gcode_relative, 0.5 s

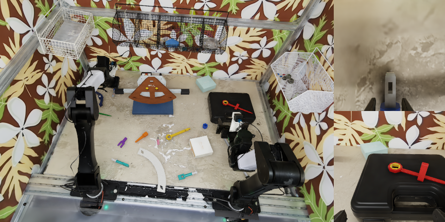R 354 -288 100, 98 6 -20, 6 -100 2, 95. L 579 350 50, 51 -5 -86, -10 -100 0, 31. Camera -158 2 876, 57 2 -82, 8 -100 3

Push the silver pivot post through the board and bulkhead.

T2 G91 G1 X6.7 Y-1.6 Z-11.8 A0.0 B0.0 C0.0 S30.5
